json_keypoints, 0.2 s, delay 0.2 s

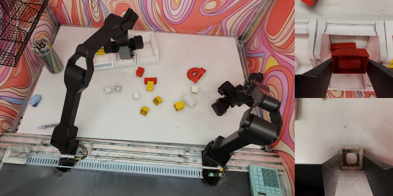R 273 -371 23, 30 27 -91, 66 -75 0, 27. L 487 122 103, 33 5 -94, -25 97 -4, 43. Camera -159 -29 811, 47 2 -88, 8 -100 2
{"right": {"points": [236.7, -403.6, 132.4, 257.3, -353.6, 22.8, 288.3, -388.8, 22.6]}, "left": {"points": [447.6, 116.8, 216.2, 479.2, 152.9, 101.8, 494.7, 92.0, 104.1]}}

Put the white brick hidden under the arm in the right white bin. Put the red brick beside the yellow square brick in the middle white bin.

{"right": {"points": [236.8, -403.4, 132.3, 266.1, -363.5, 22.5, 279.3, -378.5, 22.4]}, "left": {"points": [449.9, 121.9, 214.9, 487.0, 137.6, 101.4, 491.8, 118.2, 102.1]}}
